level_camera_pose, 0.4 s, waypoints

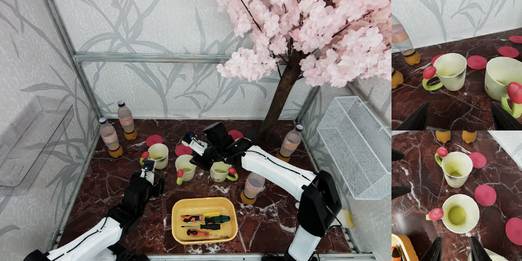R 12 693 480, -57 74 36, 47 -8 88, 33. L -154 742 441, 13 33 93, 98 10 -18, 77. Camera 886, 2 74 67, 100 -2 0
R503673370443574536547492588033 L462686360513533593598510482077

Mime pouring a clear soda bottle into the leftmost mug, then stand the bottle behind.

R489675383442569543555495583033 L445683369488525596599507510094
